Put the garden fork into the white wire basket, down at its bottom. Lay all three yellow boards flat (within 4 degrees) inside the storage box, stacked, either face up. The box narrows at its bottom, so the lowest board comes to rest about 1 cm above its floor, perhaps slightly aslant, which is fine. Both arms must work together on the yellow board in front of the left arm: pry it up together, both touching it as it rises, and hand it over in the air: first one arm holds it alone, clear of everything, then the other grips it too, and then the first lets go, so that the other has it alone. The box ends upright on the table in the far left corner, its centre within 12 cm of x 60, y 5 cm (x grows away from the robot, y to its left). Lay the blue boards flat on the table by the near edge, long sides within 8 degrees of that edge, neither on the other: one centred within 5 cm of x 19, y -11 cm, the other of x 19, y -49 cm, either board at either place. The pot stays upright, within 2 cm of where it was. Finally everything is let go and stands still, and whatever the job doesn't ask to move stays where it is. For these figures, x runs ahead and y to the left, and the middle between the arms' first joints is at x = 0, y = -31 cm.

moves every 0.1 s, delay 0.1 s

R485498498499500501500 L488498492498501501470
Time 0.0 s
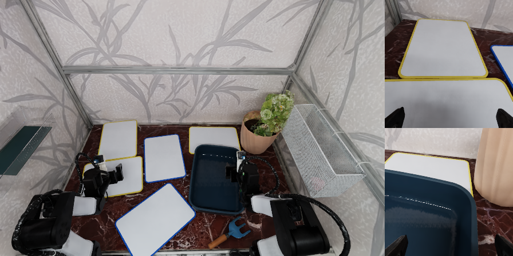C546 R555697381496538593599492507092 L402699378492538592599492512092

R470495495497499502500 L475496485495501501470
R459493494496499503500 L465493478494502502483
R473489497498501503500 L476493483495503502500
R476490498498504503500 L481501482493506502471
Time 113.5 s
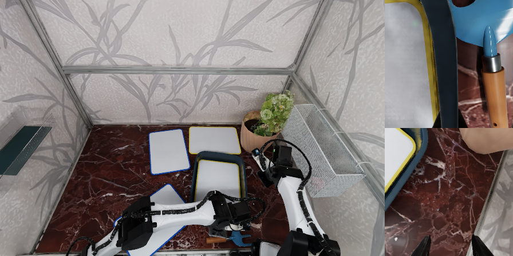C546 R582686360513584552584463540043 L528708315508598518486519403007

L510480513508499494494
L511485512508499494494
L508492510506499496494
L505498506504499497494
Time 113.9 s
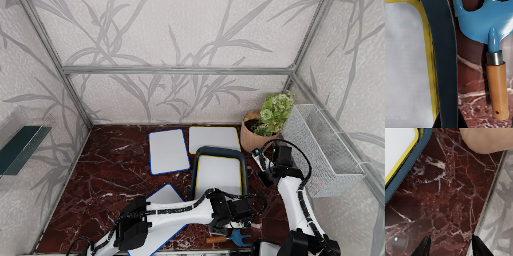C546 R582686360513584552584463540043 L529702317512596524488525404007

L504502503
L503503501
L501503500
L499504499
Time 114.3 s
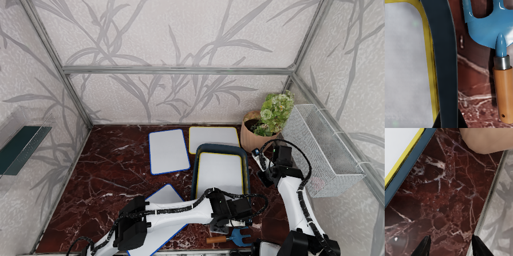C546 R582686360513584552584463540043 L530701318514596526489527404007

L498504499
L497504499
L497504499
L498502499
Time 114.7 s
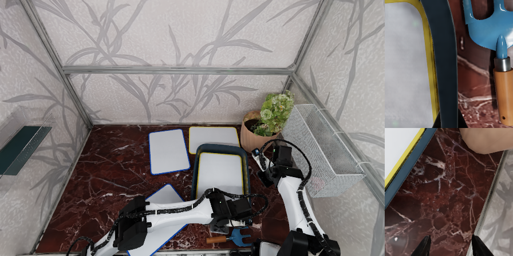C546 R582686360513584552584463540043 L530702318514596526489527404007

hold
hold
hold
L490496505
L480492510
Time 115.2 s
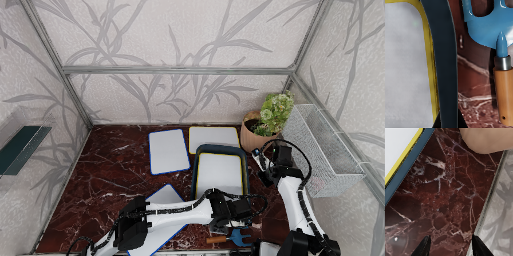C546 R582686360513584552584463540043 L530702318513596526489527404007

L468488516
L463486521500500500494
L475490520
L476494520
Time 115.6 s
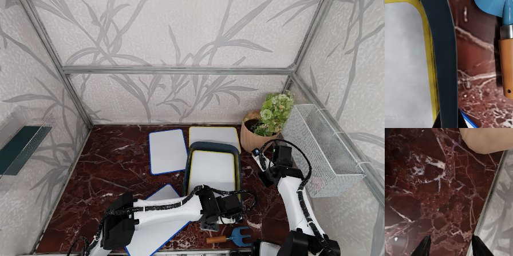C546 R582686360513584552584463540043 L518698322512596527491528404007

L475499518499501499494
L471503516
L468500519
L468498522
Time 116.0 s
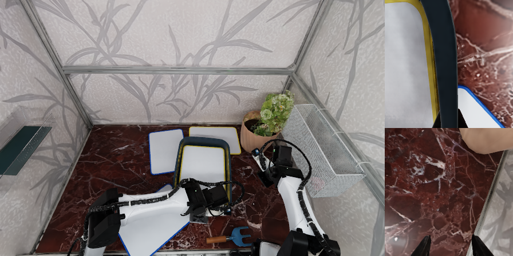C546 R582686360513584552584463540043 L509697326511596527492528404007

L470498521498502498494
L470499519498502498493
L471500519497503498494
L473501517497503497494
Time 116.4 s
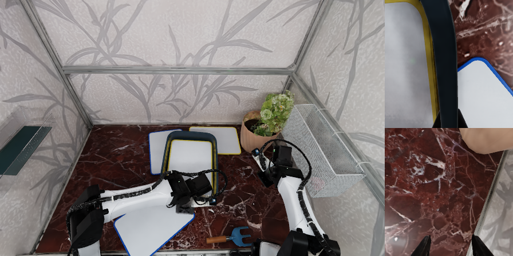C546 R582686360513584552584463540043 L496695333509595529494530405007

L472502518497503497493
L472502519497503496494
L474502519497504496493
L474502519497504496493
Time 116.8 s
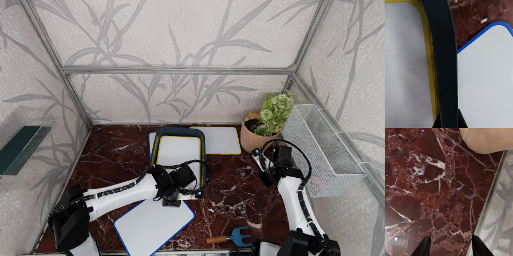C546 R582686360513584552584463540043 L481694340507596529496529404007

L475503520497505495494
L477503519497505495493
L478504520498505494494
L478504521498505494493
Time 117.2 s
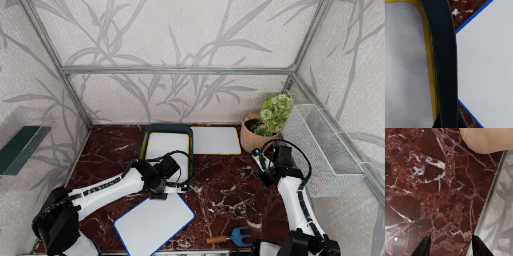C546 R582686360513584552584463540043 L467694346505596528497528404007

L480503521498505493493
L480503522498505492493
L480502523499505492493
L482502523499506491493
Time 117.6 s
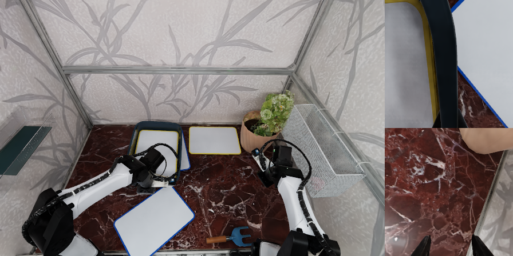C546 R582686360513584552584463540043 L456695351503596527498527404007

L482502524500506491493
L482502526500506490493
L484502526501506490493
L484501527501506489493
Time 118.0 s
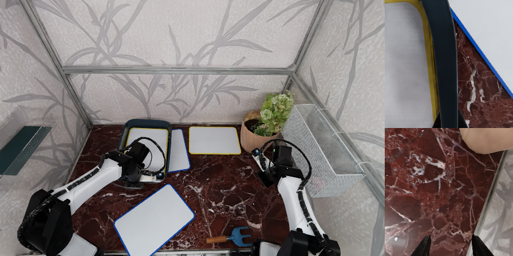C546 R582686360513584552584463540043 L441695357501597525500525403007

L484501529502507489493
L485501530502507488493
L485501533502507488493
L486502536503506488493
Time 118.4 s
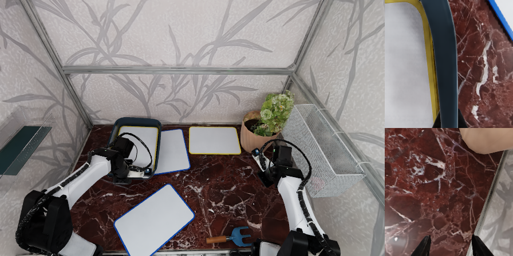C546 R582686360513584552584463540043 L428695361499597524501524403007

L490501538503507488493
L489502540503507487493
L487502541504507487493
L493502537504506487493
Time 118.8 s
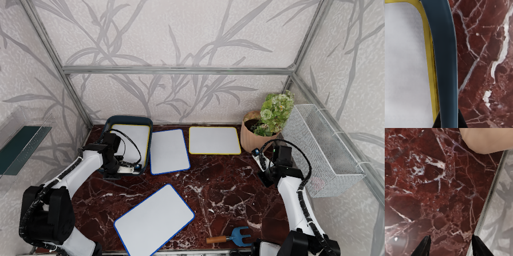C546 R582686360513584552584463540043 L416696367498597523501523403007

L492503536504506487493
L492505537504506486493
L488506540504506485493
L485507540504505485493
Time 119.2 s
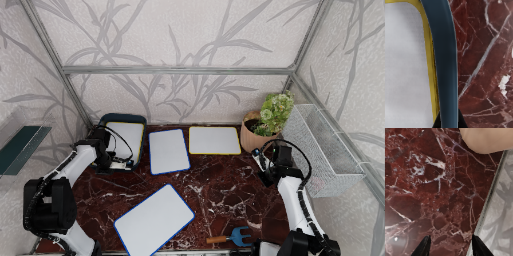C546 R582686360513584552584463540043 L406697372497597522501522402007

L487508538504505485493
L491510536504506485493
L497512533504506485493
L501514531503506484493
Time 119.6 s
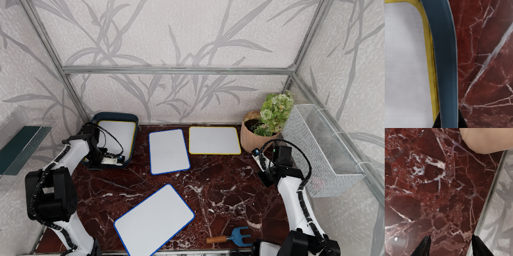C546 R582686360513584552584463540043 L395699378495598520502520402007

L506516528503506484493
L509518527503505483493
L513518524503505483493
L516517524503504483493
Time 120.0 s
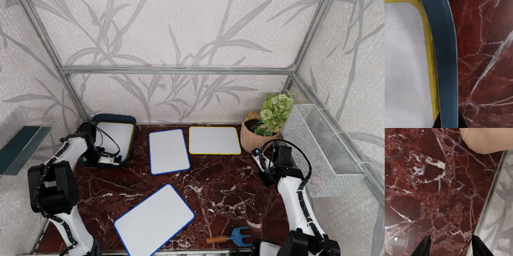C546 R582686360513584552584463540043 L391703379495598517501517401007

L518513523504504483493
L518513521504504484493
L519515519503503484493
L519517518503503484493
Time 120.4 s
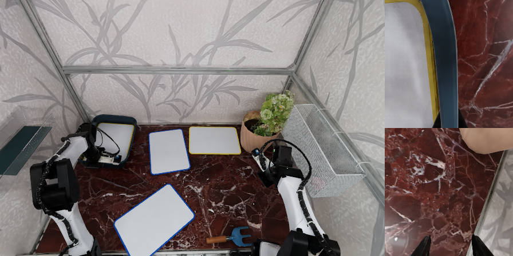C546 R582686360513584552584463540043 L390705381496599516501516401007

L519519517502503484493
L519521516501503484493
L519522514500503484493
L519521512499503484494
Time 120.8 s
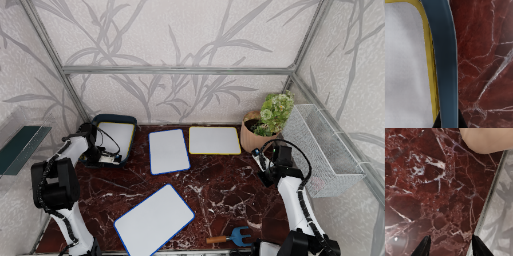C546 R582686360513584552584463540043 L390706383496598518500518402007

L520519510499503484494
L520518508499503484494
L520518507499503484494
L520518507499503484494
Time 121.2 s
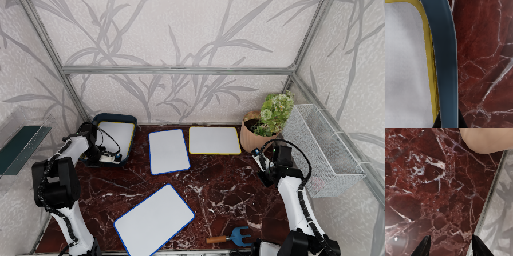C546 R582686360513584552584463540043 L390706384496598518500518402007

L520517505499502485494
L519514501498502486494
L517510497497502488494
L515507494497502490494
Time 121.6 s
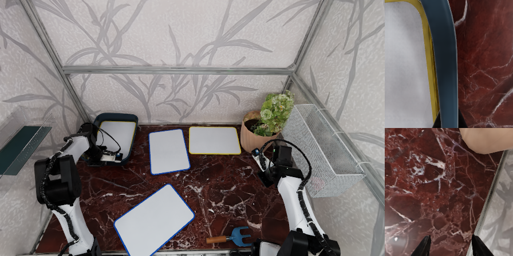C546 R582686360513584552584463540043 L391709387502598520501520402007

L514505493497502492494
L512503493497502494494
L509503493497502496494
L506502494497502497494
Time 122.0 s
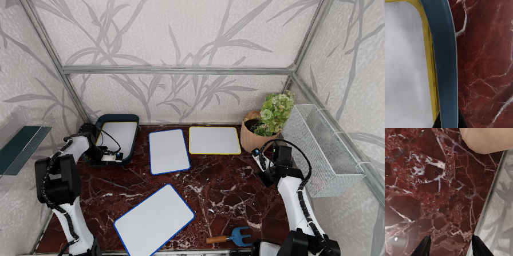C546 R582686360513584552584463540043 L394710387509598519502519402007

L503502494
L502502496
L502502496
L502502496
L501502497
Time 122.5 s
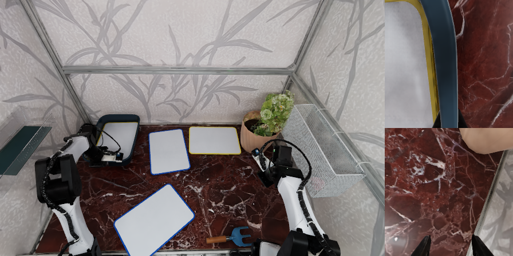C546 R582686360513584552584463540043 L394710387510598519501519402007

L501502497
L501501497
L501501497
L501501497
L501501498
L501501498
L501501498
L501501498
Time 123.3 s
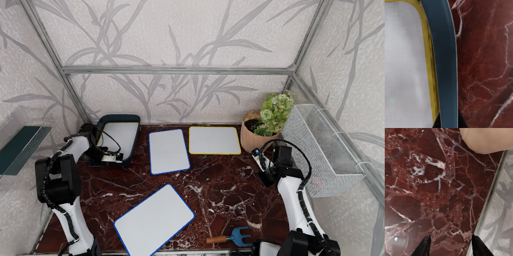C546 R582686360513584552584463540043 L394710386510598518501518402007

L500501498
R489502490497495498500 L500501498499499500514
R477504481493490497500 L501501498500499500509
R471506474491488495500 L500500499500499500507
R467509467489486494500 L497499504502498502513
R468511464487486493500 L496500504502498502514
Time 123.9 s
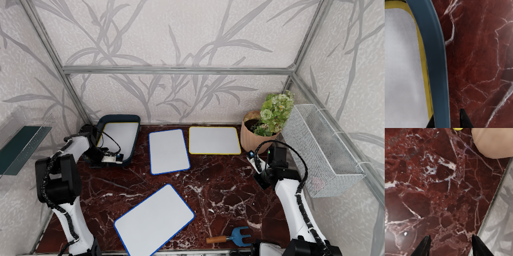C546 R575686355510586550578462550043 L395710385512598516500516401022

R471512464487487493500 L497500504502498502508
R471512463486487492506 L496495503502498502509
R472513461486487492506 L496490501502499502508
R474512462487488492500 L495487500501499502505
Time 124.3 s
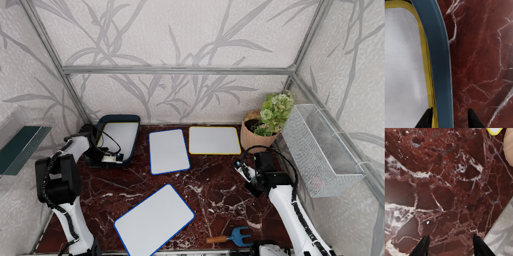C546 R564687348507590543567464565047 L395710385512598517500517401035

R475512462487490492500 L495477498
R475512462487490492500 L495467497
R477512463487491492500 L494462496502499502500
R478512463487491491500 L494458493502499502500
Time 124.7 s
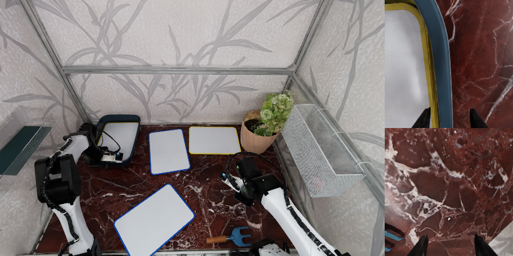C546 R552690337505594534550468581049 L395706385512598516500516401037

R478512462486491491500 L495457489502499502500
R479512465487492491500 L494460487
R480510466488492491505 L497464480500497503506
R479508467489491491505 L500468474499494503506
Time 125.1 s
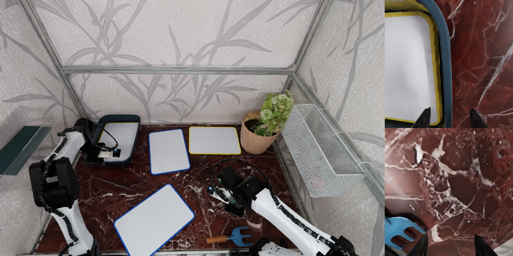C546 R543693328507597525536474589050 L395698383512598517500517401039

R479506469490491491500 L502471471498493504500
R478505470490491491500 L507480463497490504510
R477506471490491492500 L511489456495488505510
R477506470490491492500 L514495453494487505506
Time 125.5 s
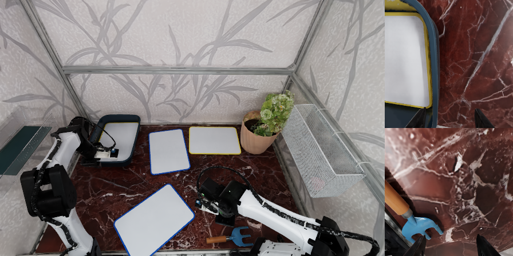C546 R533696318513598517519481596054 L397691373508598516507515401052

R478508470490491492500 L515498455495486505509
R479509471490491493500 L513501457496485506509
R480510471489491493500 L512504456496485506505
R487506478491494494500 L507502469498488505500
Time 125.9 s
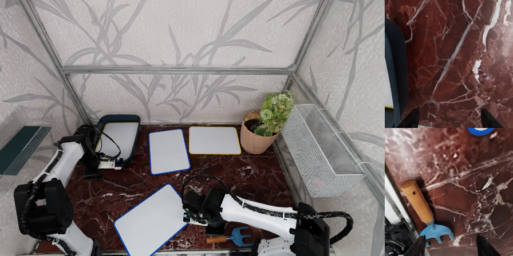C546 R524700310517598510505489599054 L404692358503600509516508402060

R488507480492494494500 L506503471499487505510
R490508481493493494500 L507506469499487506510
R488511479492491494500 L511509461498486506505
R491509483493494495500 L508505471499489505500
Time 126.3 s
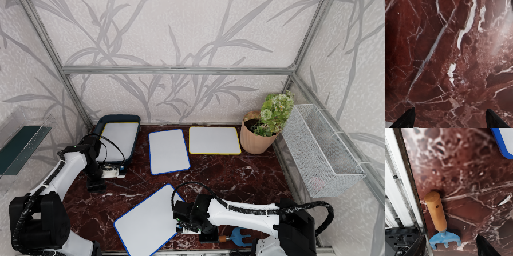C546 R520704304522598505496496600054 L408695347499600505525505403070

R495504490495497497500 L506505473500488505509
R499500494497499498500 L507508470499487505509
R501498496 L510512461497486506506
R501498496 L507507471499488505500
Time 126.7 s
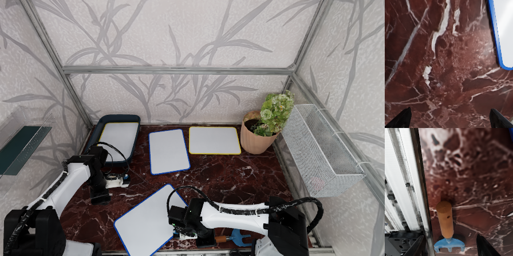C546 R518705302522597503495498600054 L412698338495600502533503406078

R502498496 L506508471499487505507
R502498496 L507510467498486506506
R503498497499499498500 L510514460497486506500
R504499497499499497500 L507510469498488505500
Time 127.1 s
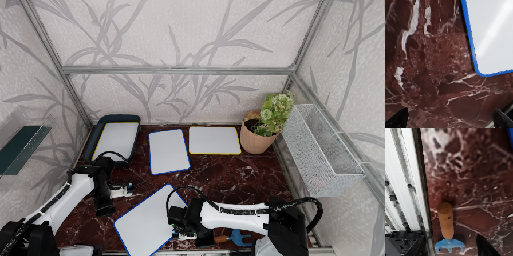C546 R517705302522598502494499600054 L417702328492600499540502408084

R504499498 L505511469498486505500
R504499498 L506513468498485506500
R503499499 L508517463497486506500
L506513470498487505500
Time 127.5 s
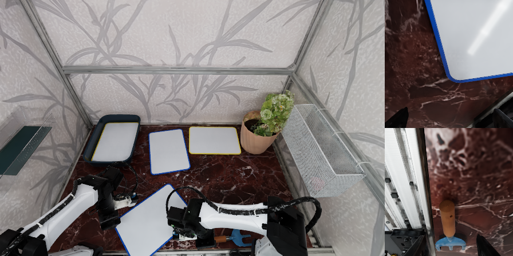C546 R518705301524597502494500600054 L421707318489599494548500412084

L503511475498487505500
L503510480499487505500
L503511480499489504500
L502510483499490503500
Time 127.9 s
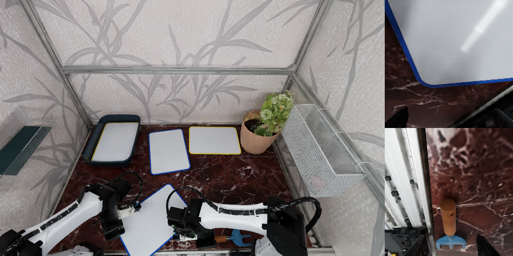C546 R519705301525597502493500600054 L423711311486598490555499416084

L502508487500491502500
L502506491501492502500
L502506492501493502500
L501505492501494502500
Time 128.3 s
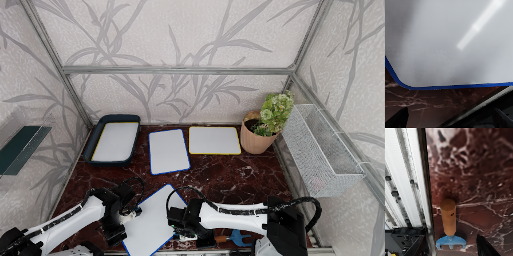C546 R519705301525597502493500600054 L424713307485598488559499419084

L501506492501495501500
L501506492501495501500
L500504494501496501500
L500502497501496501500
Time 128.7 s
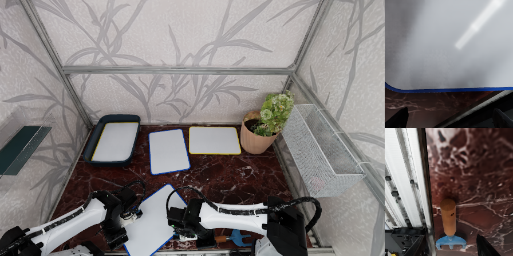C546 R519705301525597502493500600054 L425714305485598487561499421084

L499501499501497501500
hold
L498501499
L498501499
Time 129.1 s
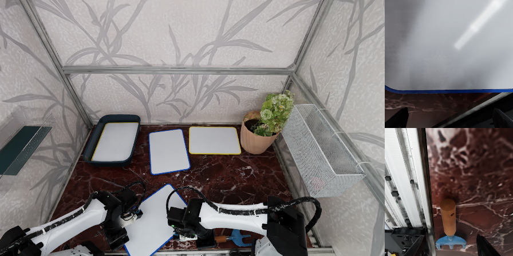C546 R519705301525597502493500600054 L425715305485598487563499422084

L498501499
hold
hold
hold
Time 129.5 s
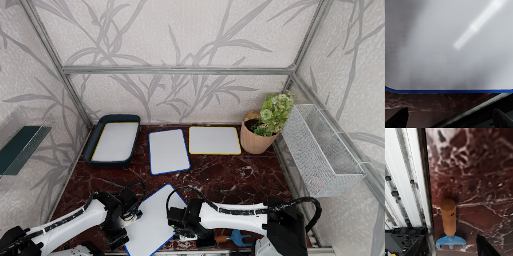C546 R519705301525597502493500600054 L425715304485598487564499423084

hold
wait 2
R501512500500499500500
R502523499500497500500
R504532498
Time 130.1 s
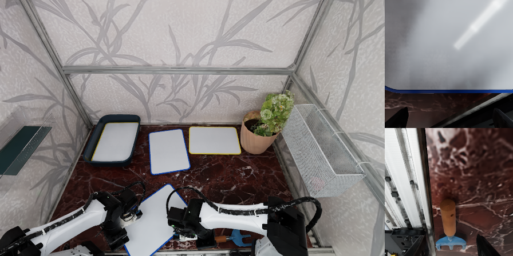C546 R519706301524597502493500600054 L425715304485598487564500423084

R503534499
R500533501
R500533502
R499524502500498501485
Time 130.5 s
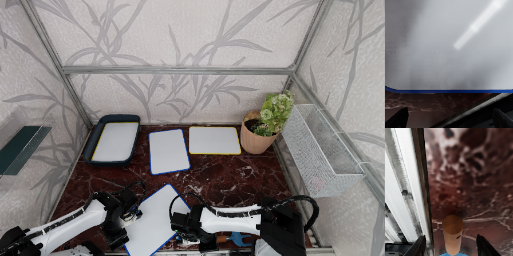C546 R521715300525597502492500600054 L425715304485598487564500423084

R499516502500499501485
R498509502500499501475
R500507502499499500482
R502506501499499499490
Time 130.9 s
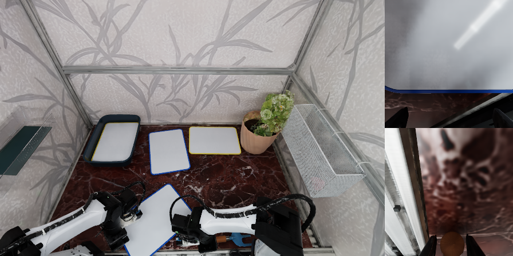C546 R520718300522597503491499600022 L425715304485598487564500423084

R503506501
R503505500
R502504500
R501502500500500499486
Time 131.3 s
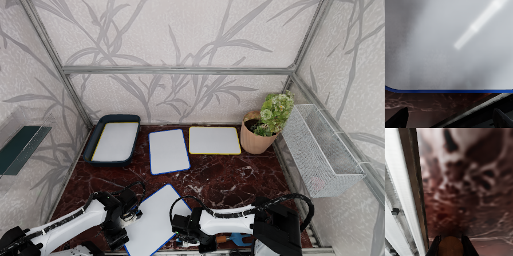C546 R521719300523597502490500599022 L425715304485598487564500423084

R501501501500501500486
R500500501500501500487
R500500500500501500487
R500500500500500500487
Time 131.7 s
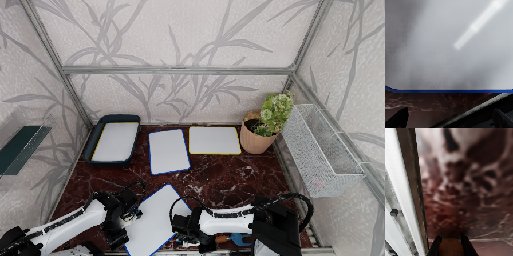C546 R521719300523597502490500599021 L425715304485598487564500423084

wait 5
R497493501
R494485501
R487472502
R483461502
R483455501
